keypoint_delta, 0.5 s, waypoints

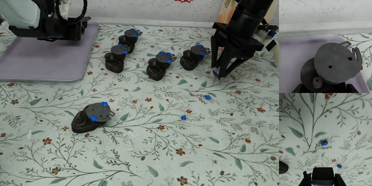R 199 320 469, -23 97 -8, 34 0 -94, 29. L -212 375 756, 23 47 86, 97 -8 -22, 54. Camera 413, 2 65 76, 100 -3 0

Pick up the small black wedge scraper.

R500500500510500473491500528 L498499502447492520526483500
